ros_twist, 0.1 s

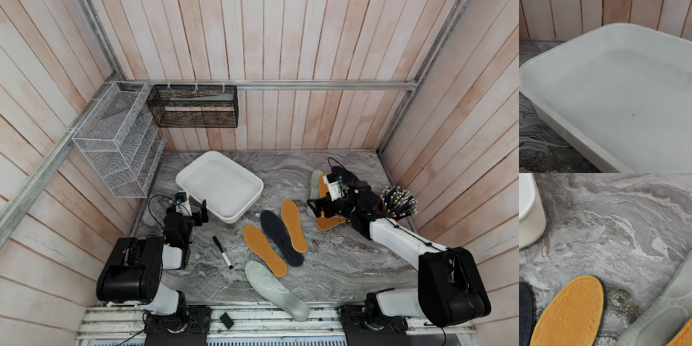R 365 -177 144, 68 48 -55, 46 -87 -20, 95. L 371 304 117, 97 -1 -24, 0 -100 4, 95. Camera -122 49 892, 64 0 -77, -1 -100 0

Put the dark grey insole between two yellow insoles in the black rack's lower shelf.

right_twist: {linear: {x: -0.051, y: 0.140, z: -0.034}, angular: {x: -0.31, y: 0.26, z: 0.11}}
right_gripper: {position: 0.095}
left_twist: {linear: {x: 0.000, y: 0.000, z: 0.000}, angular: {x: 0.00, y: 0.00, z: 0.00}}
left_gripper: {position: 0.095}
